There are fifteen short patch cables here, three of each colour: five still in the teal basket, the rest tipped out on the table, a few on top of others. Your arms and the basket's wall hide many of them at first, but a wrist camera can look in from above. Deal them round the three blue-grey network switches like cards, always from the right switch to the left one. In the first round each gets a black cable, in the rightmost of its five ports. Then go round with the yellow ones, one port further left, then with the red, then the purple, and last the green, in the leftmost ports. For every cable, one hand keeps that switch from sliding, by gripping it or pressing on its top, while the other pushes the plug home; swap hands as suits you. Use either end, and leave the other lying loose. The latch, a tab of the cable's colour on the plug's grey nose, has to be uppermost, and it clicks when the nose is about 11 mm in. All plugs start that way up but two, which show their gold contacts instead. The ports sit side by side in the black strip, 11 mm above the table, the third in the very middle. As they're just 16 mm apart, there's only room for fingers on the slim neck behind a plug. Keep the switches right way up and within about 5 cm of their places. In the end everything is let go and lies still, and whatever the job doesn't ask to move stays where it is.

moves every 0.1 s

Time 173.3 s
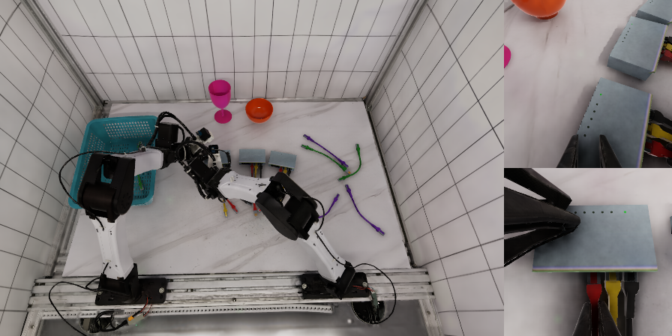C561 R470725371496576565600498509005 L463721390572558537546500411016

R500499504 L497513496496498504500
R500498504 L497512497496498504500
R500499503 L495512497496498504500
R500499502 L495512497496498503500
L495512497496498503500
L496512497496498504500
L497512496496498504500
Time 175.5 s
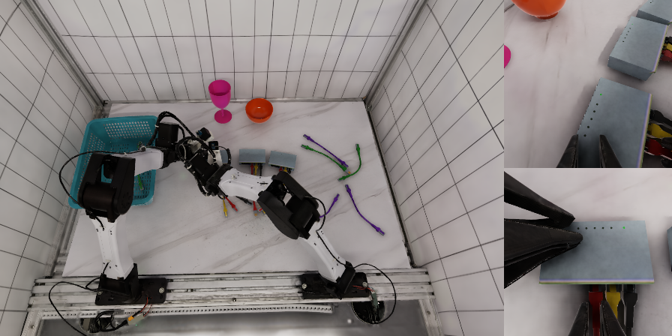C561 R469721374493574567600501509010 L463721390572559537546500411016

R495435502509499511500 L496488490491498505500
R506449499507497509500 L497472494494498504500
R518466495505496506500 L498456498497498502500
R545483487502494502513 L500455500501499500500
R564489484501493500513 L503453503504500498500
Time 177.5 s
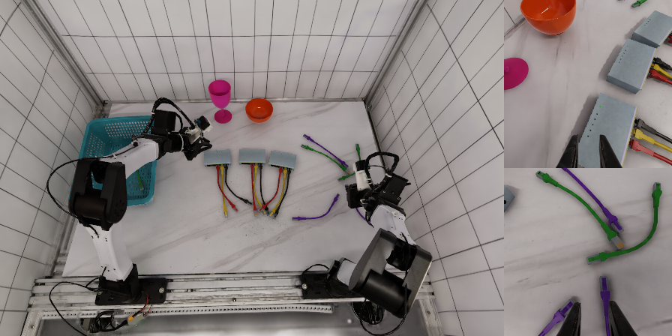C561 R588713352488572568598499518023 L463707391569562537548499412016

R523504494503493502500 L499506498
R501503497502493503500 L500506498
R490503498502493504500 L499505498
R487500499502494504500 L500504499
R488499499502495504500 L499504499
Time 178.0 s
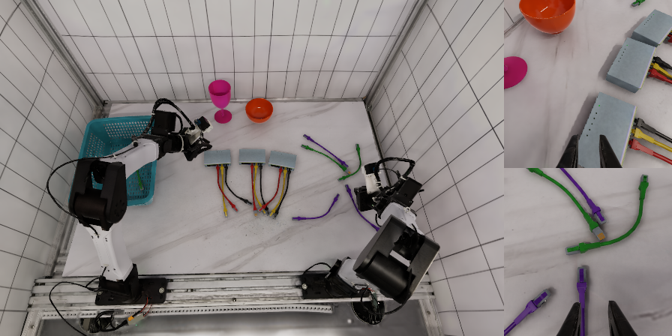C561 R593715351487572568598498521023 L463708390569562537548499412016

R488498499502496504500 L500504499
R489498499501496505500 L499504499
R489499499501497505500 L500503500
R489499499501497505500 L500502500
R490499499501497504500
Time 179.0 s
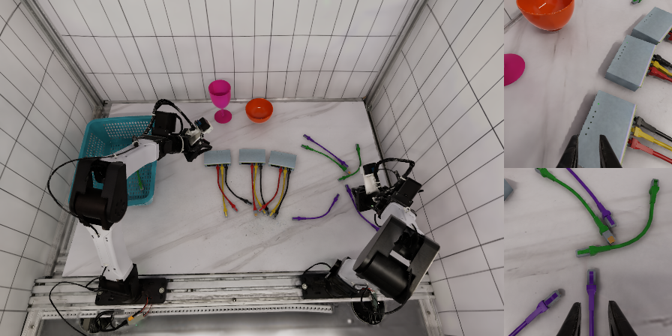C561 R591715351481571568597502525023 L463709390569562536548498412016

hold
hold
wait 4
R501500503502501499500 L509499500500501500500
R501501506503501498500 L517500500499501501500
R501508508504501497500 L540500499499504501500
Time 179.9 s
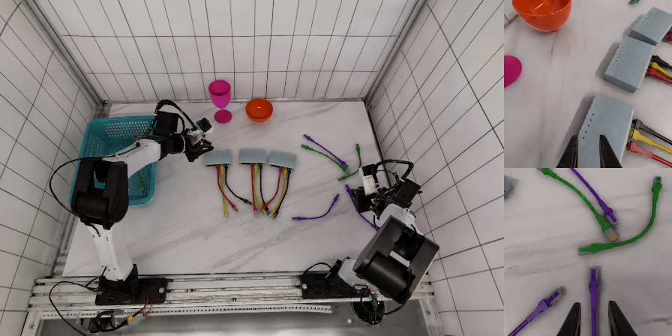C561 R590716350482570569597501525023 L466709390570563535546498411016

R502513510504500497500 L560501498498507501500
R502522507502501498500 L576502495497509501500
R502528504500501500500 L582504493496510502500
R501524502499501500500 L582505493496510503500
R501518502499501500500 L581505494496510503500
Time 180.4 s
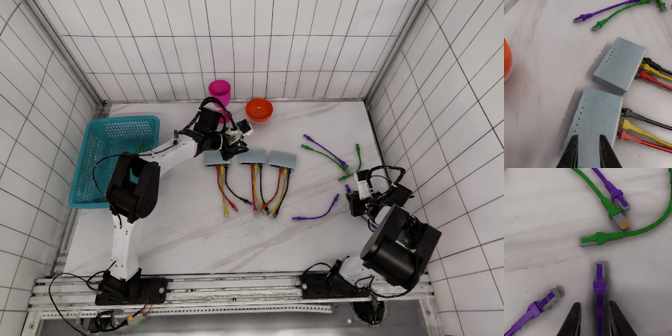C561 R589725350481571568597502526023 L500709389575562522529498404016

R502509503 L573505496497508502500
R503505504 L565505497498507502500
R502503503 L542505499499504502500
R502503503 L525504502499501502500
R502504502 L506503503
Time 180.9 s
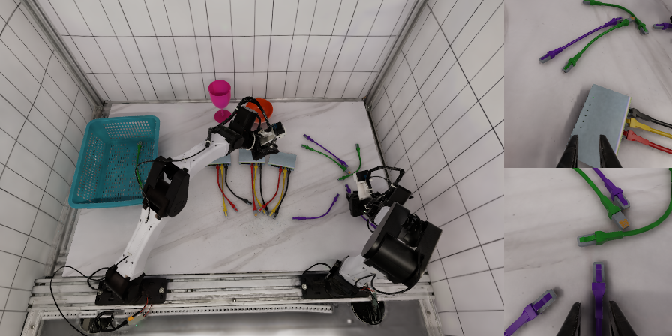C561 R589725350481570569597501526023 L524710388578562514518499402016

R502504502 L498502505499497502500
R502503502 L497502503499498502500
R501502502 L497502503
L497501503
L497501503
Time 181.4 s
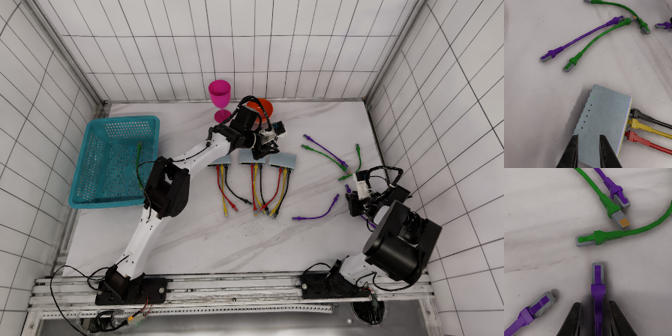C561 R589726351482571568597501525023 L524710388577562514518499402016

L497501503
L498501503
L498501503
L499500502
L498500501
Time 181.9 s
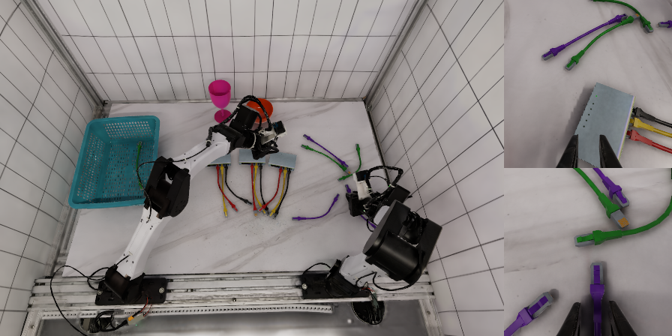C561 R589726351482571568597501525023 L523711389576563514519499402016

hold
hold
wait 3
R500499500500500500476
R500500500500500500476
R500499500500500500491
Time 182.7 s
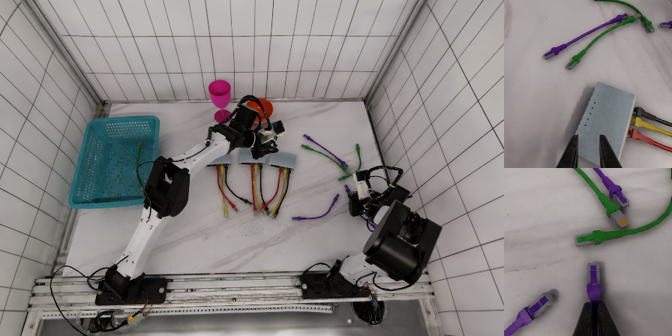C561 R589727351482571568597501525005 L523711389576563514520499402016

R500499500500500500495
R500500499500500501495
R499500498499500501495
R496498494497500503495
R493495490494500505495
R492479489494500505495
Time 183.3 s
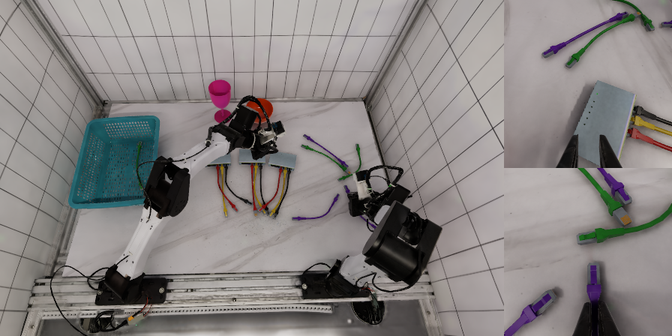C561 R588726350480572566597504525005 L523711388576564514520498402016

R492464489494500505495 L501498501
R497447495498501502495 L501499502
R500441497498503501495 L501499504501499499500
R496448497498508501495 L501503504
R492456497498513501495 L502506505
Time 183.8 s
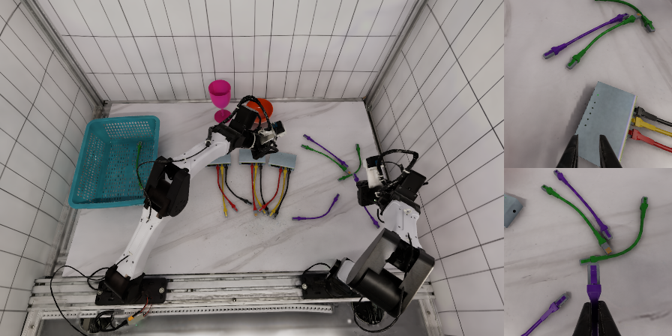C561 R589704352484571569598501522005 L523711389576563515520499402016

R474473494497517502495 L501511504
R463485492497521501495 L500515503
R452494491498523501495 L500520502
R451503488499526501495 L499523502
R452503489500527501495 L499524502
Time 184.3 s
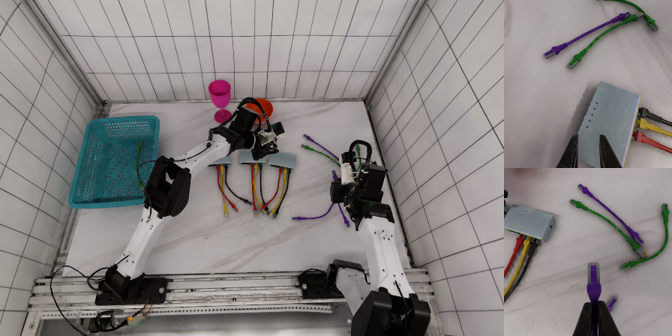C561 R566698349493571570599500511005 L523713389577562515520500402016

R454501492502528501495 L499524502
R455499493503528501495 L499522502
R455499493503528501495 L500522502
R455498495503527500495 L500522502
R453491499506526500495 L499522502
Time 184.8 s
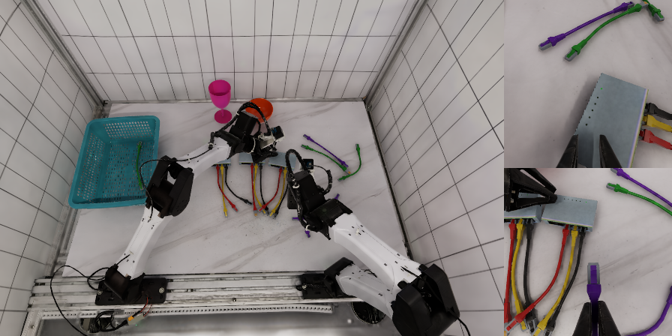C561 R537701344503574567600499497005 L523719389577562515520499402016

R449490506508522502495 L499522501
R446493511508517503495 L499520501
R457503523508512503495 L499516501
R468512532509508503495 L499515500
R491525539508507502495 L498515500
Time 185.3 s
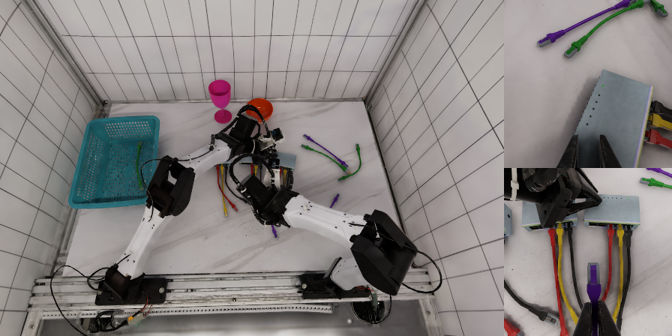C561 R515706349509573568599499488005 L523720389577561516520500402016

R504530543507506501495 L498515499
R513529540506505500495 L498515499497500502500
R515531531503503498495 L498515499497500502500
R510521519502501498495 L498515499497500502500
R506512512 L498514499498499502500
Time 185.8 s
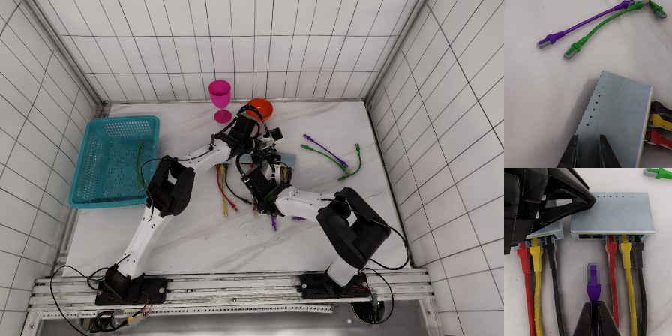C561 R519719360514572568598499481005 L524720390578560515519500402016

R504503506 L498514499498499503500
R504500504 L498514498498499503500
R505501503 L498514498498499503500
R506501502 L497514498498499503500
R506501502 L497514498498499503500
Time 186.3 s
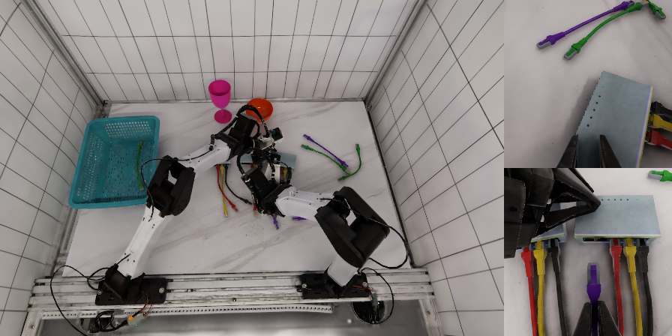C561 R518719361513571569598500482005 L524720390579560515519500402016

R506502501 L497514498498499503500
R506501501 L497514498498499503500
R504501501 L497514498498499503500
R503500501 L497514498498499503500
R502499501 L497514498498499503500
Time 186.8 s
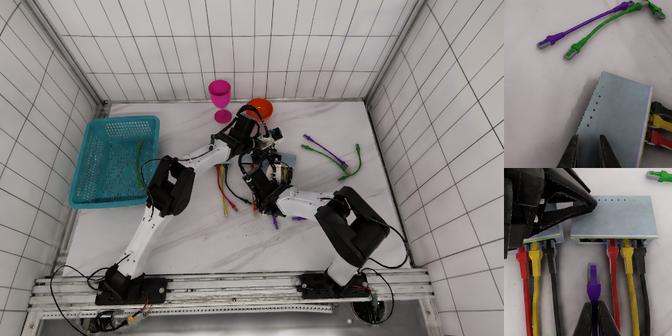C561 R519719361513571569598499482005 L524721390579560515519500402016

R502500500 L497514498498499503500
L497513498498499503500
L497513498498499503500
L497514498498499504500
L498513498498499503500
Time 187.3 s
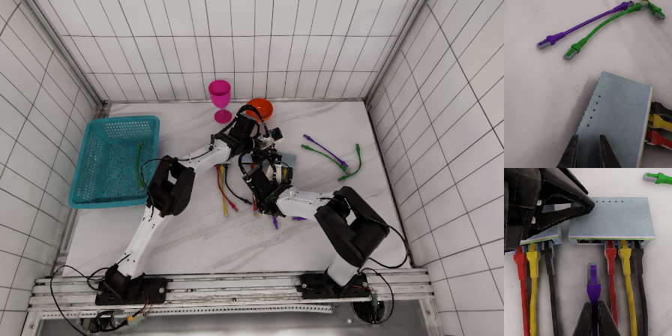C561 R520719361514570570598498481005 L524721390579560515519500402016

L497513498498499503500
R499501502 L497514498498499504500
R499501505 L497514498498499504500
R500505510501501501495 L497513498498499504500
R501506515 L497514497498499504500
R502507517501501502495 L497513497498499504500
R502507518501501502495 L497514497498499504500
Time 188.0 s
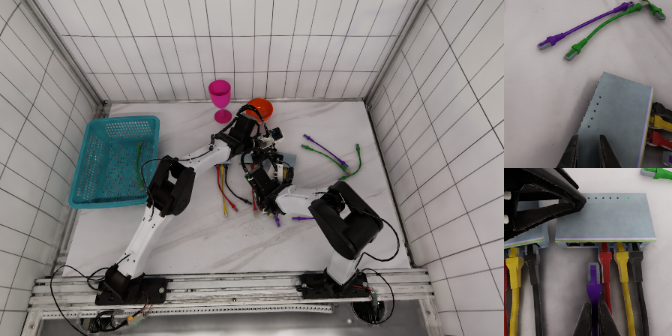C561 R523724364518571568598496479005 L524720390579560515519500402016

R499504515 L497514497498499504500
R496502512501500502495 L497513497498499504500
R495498509 L496514497498499504500
R495496507 L496513497498499504500
R495495506 L497514497498499504500
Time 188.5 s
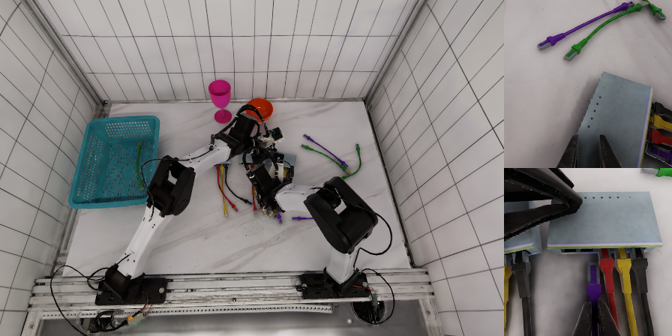C561 R523726366518571568597496478005 L524720390579560515519500402016

R495495506 L497513497498499504500
R495495506 L496513497498499504500
R495495505 L496513497498499504500
R496496504 L496513497498499504500
R497498502 L496513497498499504500
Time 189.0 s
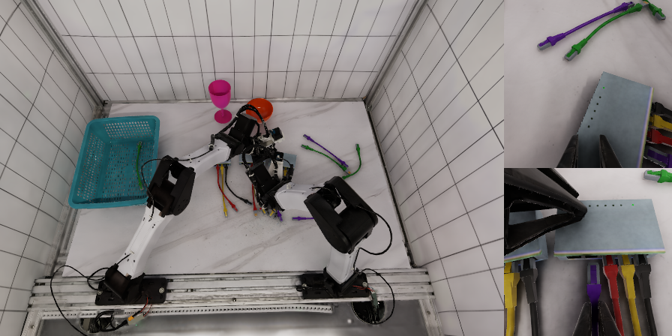C561 R523725367518570569597497478005 L524720390579560515519500402016

R498500500 L497513497498499504500
L497513497498499504500
L496513497498499504500
L496513497498499504500
L496513497498499504500
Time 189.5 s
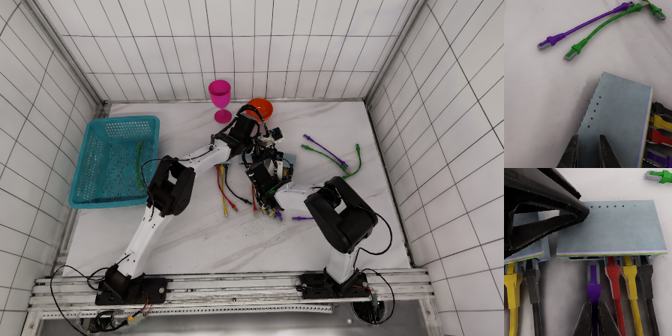C561 R522725367517570569598498478005 L524721390579560515519500402016

L497513497498499504500
L496513497498499504500
R501501501 L496513497498499504500
R500501502 L496513497498499504500
R501501503 L496513497498499504500
R501501505 L497513497498499504500
R502500505 L496513497498499504500
R501500505 L496513497498499504500
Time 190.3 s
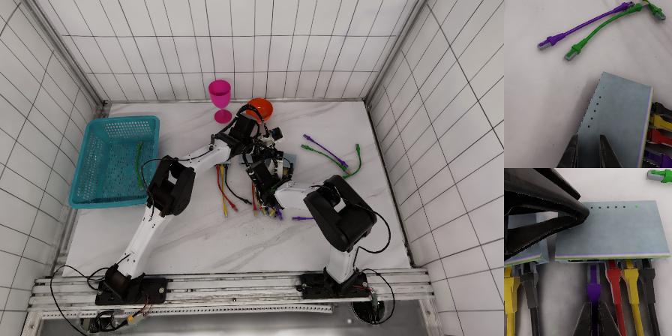C561 R522725368517571568597498478005 L524721390579560515519500402016

R501499504 L496513497498499504500
R500499503 L496513497498499504500
R500499502 L496513497498499504500
R500499502 L496513497498499504500
R499499502 L497513497498499504500
L497513497498499504500
R499499502 L496513497498499504500
R499499502 L496513497498499504500
R499499502 L496514497498499504500
L496513497498499504500
L496513497498499504500
L496513497498499504500
L496513497498499504500
R500499502 L496513497498499504500
R500499502 L496513497498499504500
R500499502 L496513497498499504500
R500499502 L496513497498499504500
R500498502 L497513497498499504500
R500499502 L496513497498499504500
R500499502 L496512498498499503500
R499499502 L496512498498499503500
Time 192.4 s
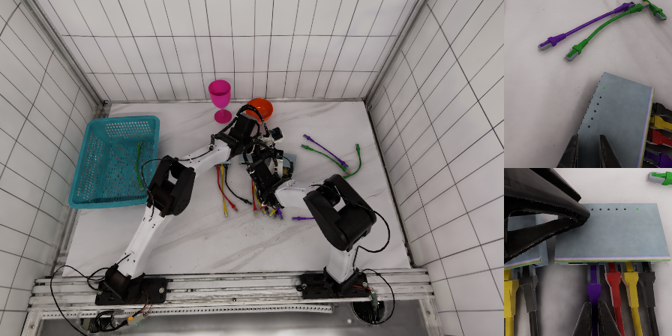C561 R523725369517571568598497479005 L524720390579559515519500402016

L496512497498499503500
L497512497498499503500
L497512496498499503500
R500500498 L496512496498499503500
R500500498 L496512497498499503500
R500500498 L496512497498499503500
R500500498 L496512497498499504500
R500500498 L496512497498499504500
R500500498 L495512497498499503500
R500500499 L495512498497499503500
R500500500 L495512497497499504500
R501500502 L496512497498499504500
R501500504 L496512496498499504500
R501500506 L496512497498499503500
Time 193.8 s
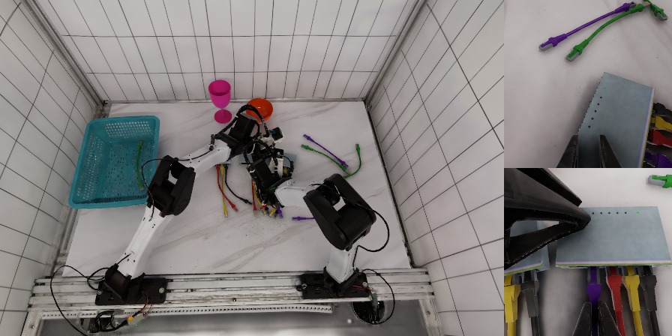C561 R523725370517571569598498478005 L524720390579559516519501402016

R502500507 L495512497497499503500
R502500508 L495512497497499504500
R502500507 L496512497498499504500
R502500507 L496512496497499504500
R502500507 L496512497497499504500
R502500507 L495512497497499503500
R502500507 L495512497497499503500
R502501507 L496512496497499504500
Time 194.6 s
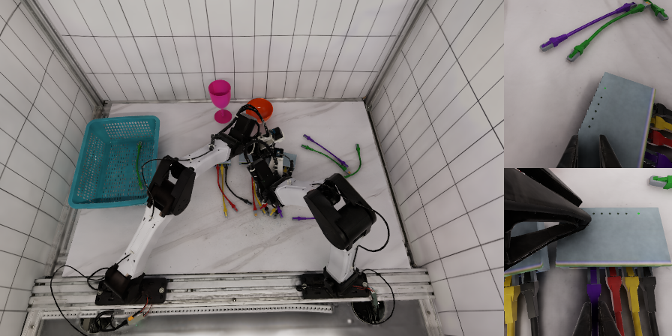C561 R523725370517571568598497479005 L524720391579559516519501402016

R502501506 L496512496497499504500
R501501506 L496512495497499503500
L495512496497499503500
L495512496497499503500
L495512496497499503500
L495512496497499503500
L496512496497499503500
L496511495497499503500
R500500500500500500514 L496512496497499503500
R500500501500500500505 L495512496497499503500
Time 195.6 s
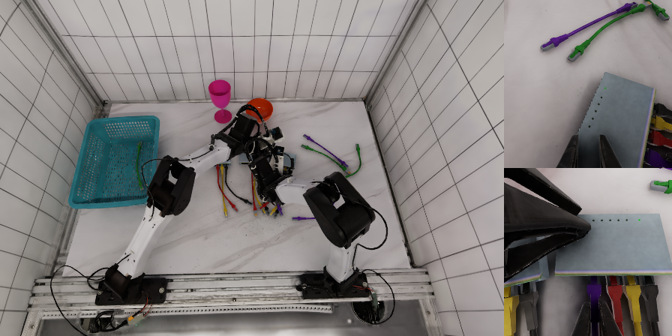C561 R523725373517571569598498478011 L524721391579559516520501402016

R501500500 L495512496497499503500
R502499498 L495511496497499503500
R502493498500500500500 L496512496497499503500
R501487498502500501500 L496512496497499503500
R499469500506500504500 L494512494496499504500
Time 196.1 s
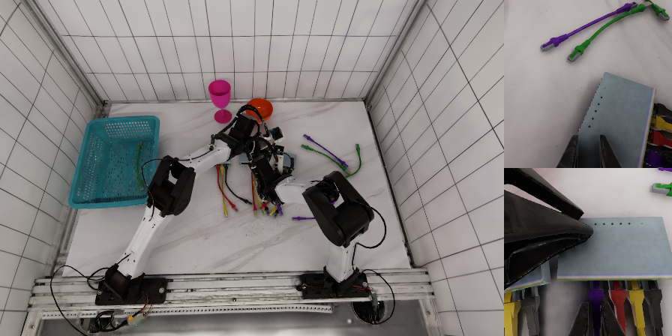C561 R523725373516570570598499478010 L524721391579559516520501402016

R497452502510500507500 L493512493495499505500
R497442503512499508500 L492500492493499506500
R498445501511499508500 L492489491492499507500
R512466490504500503500 L495473494494500505500
R525484479499501500500 L499456497497501501500
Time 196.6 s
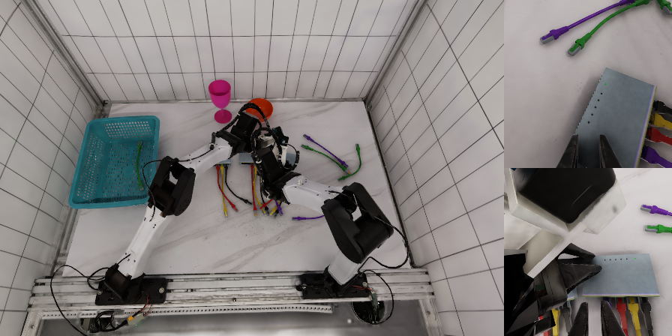C561 R522707376510561579597512479010 L523721390574565516522498402016

R548497462493502496513 L502454500
R564504449489503494513 L506453502503502495500
R573505443488503493508 L509453504505503492500
R574506441489502494500 L510453505506503491500
R572513441489501494500 L511453505507503490500
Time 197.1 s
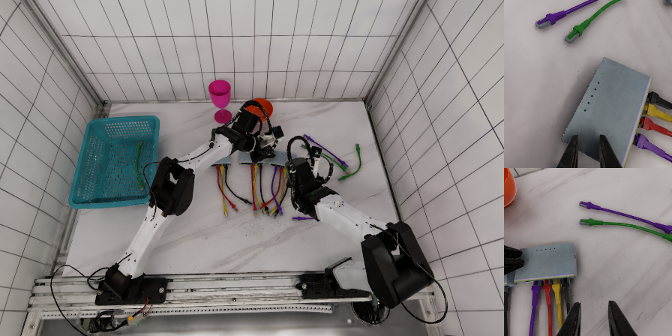C561 R549705361519565574595506470023 L521721389570570513523494403016

R570519442488500495500 L512453505507503490500
R561522450490502496500 L512453506507503489500
R553522457492503497500 L512453506507503489500
R532524469494501498500 L512454505507503490500
R516525477494499500500 L511456505507503490500
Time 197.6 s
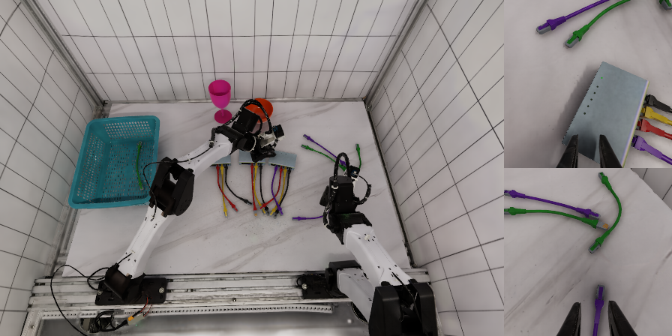C561 R574711346530568567591500459023 L522719389571569513522494403016

R503521485495497500500 L509460505507503491500
R497514490497497501500 L507466504506502493500
R497509493498498501500 L504474504505501495500
R497508494 L502486503503500498500
R498507493 L500498501
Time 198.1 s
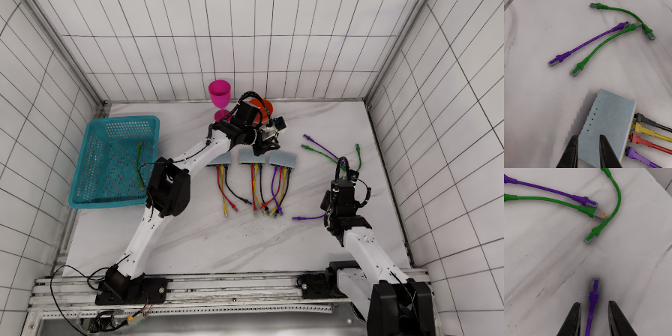C561 R575714345529570566592499461023 L524708391577562515520499402016

R498507493 L498506500
R498506493 L498508500
R498506493 L498508500
R498505494 L498508500
R499502496 L498508500
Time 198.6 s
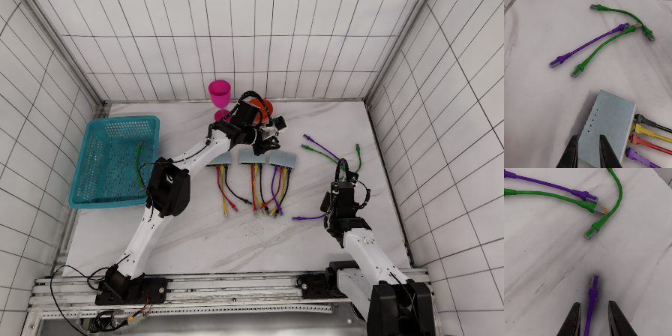C561 R574715344528570565592499462023 L524707391577562515520499402016

R499501497 L498508500
R499502498 L498507500
R500503497 L498507500
R500502498 L499506500
R500502498 L499506501
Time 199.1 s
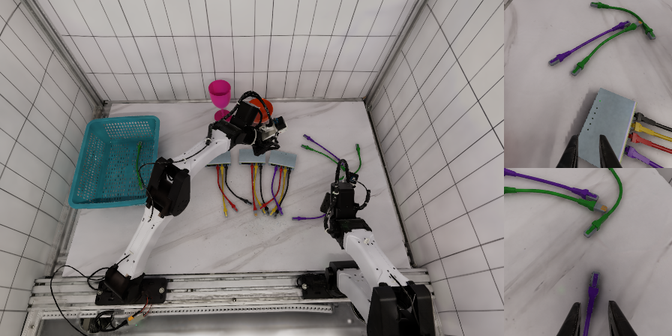C561 R574715343527571565592499462023 L524708390576563515520499402016

L499505500
L500505500
L500505500
L500505500
L500505500
L500504500
L500504500
L500502500
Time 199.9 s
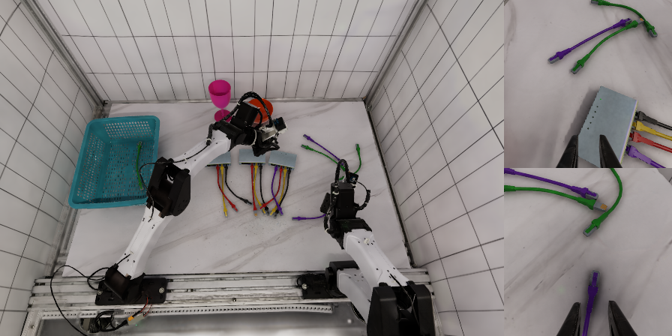C561 R574715343527571565592499462023 L524709391576563515521499402016

hold
hold
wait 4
R505498500502510500500 L495496504502498498500
R510497498504520500500 L490492508504497496500
R503500505504521501500 L469493508504492497500
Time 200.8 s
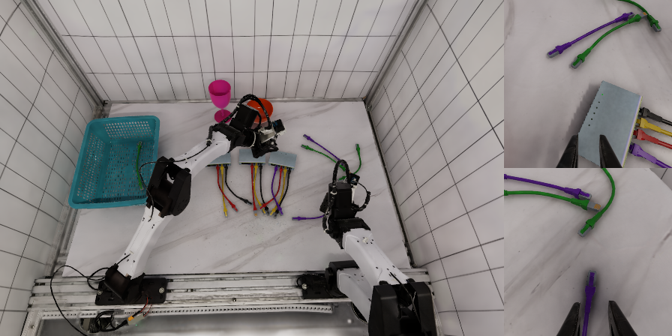C561 R575716342532571563589500455023 L522714390575564515522497402016

R494502512504518501500 L451482508505489496500
R493507515505512500500 L438469509506486496500
R497511514507508500500 L436459513509485494500
R503514508506506499500 L450465511508488495500
R504519502503504499500 L463478505506491497500
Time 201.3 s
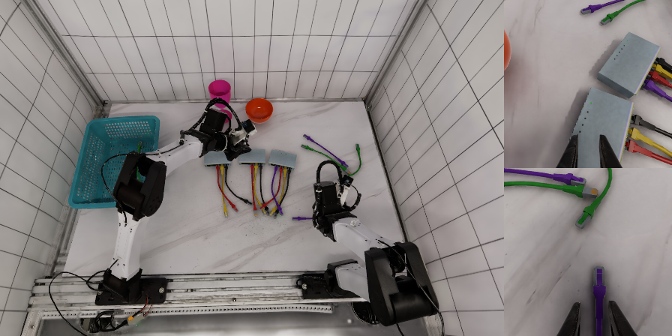C561 R573723344538572558584499446023 L496713391571565527538496408016

R503514501501503499500 L483485502504495497500
R502508501 L494488498503498498500
R502501503503502499500 L501484498504499498500
R502499502502502499500 L503482499504500497500
R502499502 L502482498504500498500
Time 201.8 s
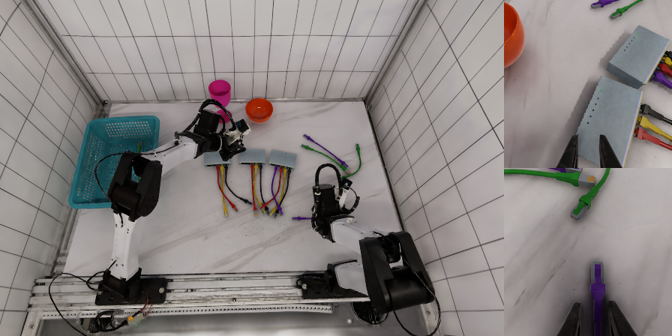C561 R573727343538572558584499445023 L493714392570565529541497409016

R502499502 L502482498504500498500
R502500501 L502484498503500498500
R502500501 L502487500503500498500
R501499502 L501494500
R501498502 L501502498
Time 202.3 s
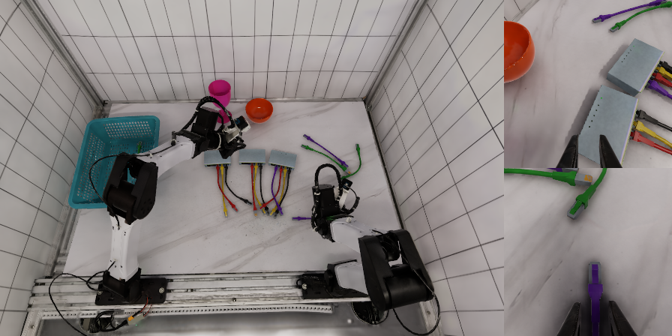C561 R573727343540572557583498444023 L493709392572562532541500409016

R500498502 L501505498
R500498502 L501504498
R499498502 L501502499
R499499502 L500502500
R499499502 L499502500
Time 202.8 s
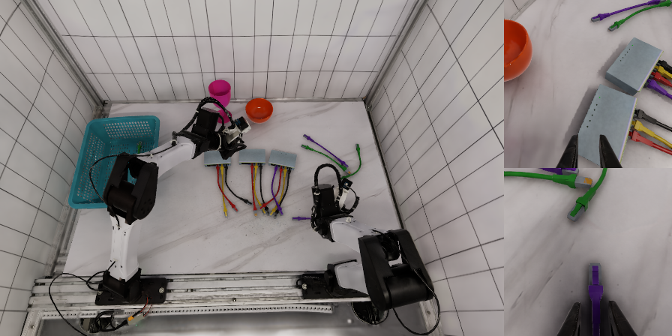C561 R573727343540571558583498444023 L493709392572562531541499409016

L500502500
L499502500
L500502500
L500502500
L499502500
R500500500500500500476 L500502500
R500500499500500500477 L500502500
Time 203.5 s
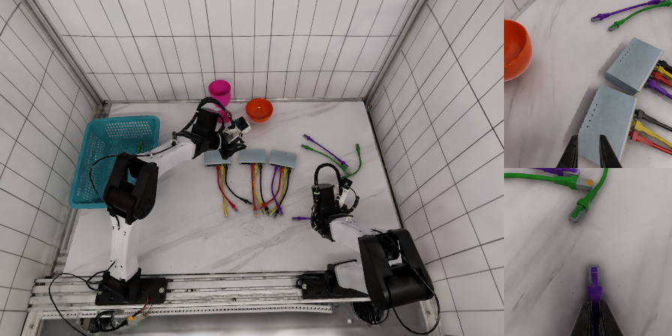C561 R573726344540571558583498444007 L493709392572562531541499409016

R500500499500500500491 L500502500
R500500500500500500495
R500500498499500500495
R500501497499500499495
R502500492495500499495
R503498487492500498495 L500502499
R504484486492500498495 L501503501
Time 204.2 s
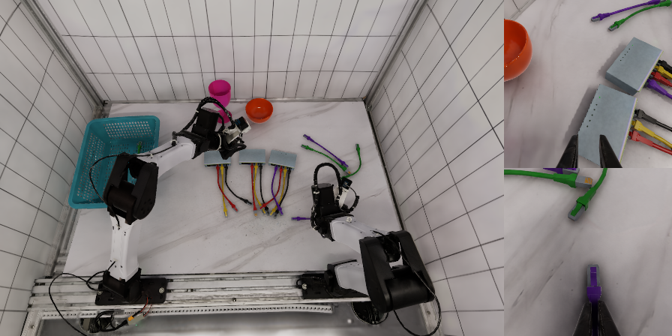C561 R573725343541572556583497444005 L493709392571562531541499409016

R503471486493500498495 L501504502
R503458490495500499495 L501507502
R503453490495500499495 L501511502500501500500
R499455490495501499495 L501514502
R494458490497501499495 L501515502
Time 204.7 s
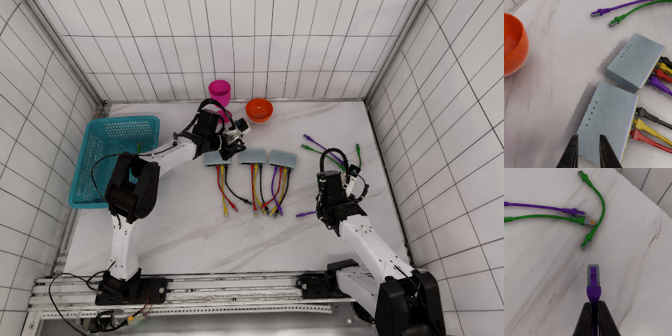C561 R572705345540570560583500444005 L493712391571563531541498409016

R472471493498497499495 L502515502
R453480495499493500495 L502515501
R432492497498487500495 L502517500
R423499498498484499495 L501520499
R419502499498483498495 L501520499
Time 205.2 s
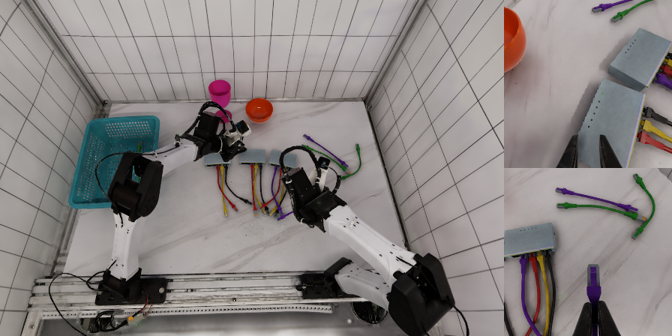C561 R545698346525570567593500464005 L494716392571563531541499409016

R418501500499482498495 L500521498
R417498503500482499495 L500520498
R415497504501481499495 L501519498
R417500510502482501495 L501519498
R419504515503483502495 L500518498
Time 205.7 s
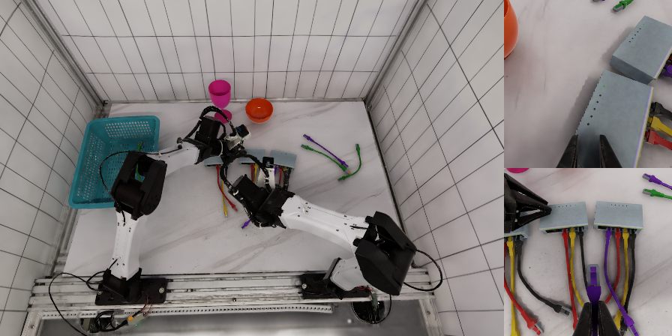C561 R508699347506571571600499492005 L494720392571563531541499409016

R439515525503487503495 L500516498
R455525532503489503495 L500515497
R478536536502493501495 L500515496
R491541539501496500495 L499515495
R500538534500499499495 L498515495
